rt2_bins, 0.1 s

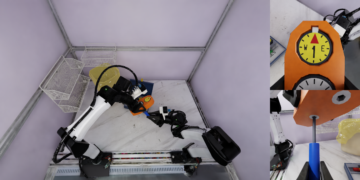R 204 -44 235, 16 98 13, 99 -15 -6, 16. L 223 10 327, 3 -75 -66, -89 -32 33, 68. Camera -128 64 901, 64 -2 -77, -2 -100 2

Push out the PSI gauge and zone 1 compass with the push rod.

0 128 128 127 128 128 128 255 128 128 127 128 128 128 182
